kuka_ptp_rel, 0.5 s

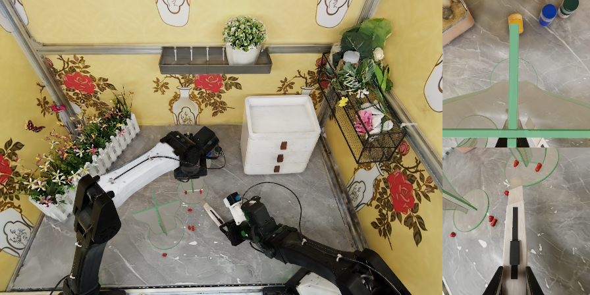R joints 36 65 19 2 -15 17, 210 -98 72, 41 62 -67, 54 -75 -37, 25. L joints -45 121 114 -70 -17 -48, 366 17 161, 36 6 -93, 10 -99 -3, 5. Camera -138 -71 894, 64 -2 -76, -2 -100 1

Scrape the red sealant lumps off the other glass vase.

R: GRIP(0.0)
L: PTP_REL {A1 -0.07, A2 0.31, A3 0.58, A4 -0.45, A5 -0.14, A6 -0.28}
L: GRIP(0.0)
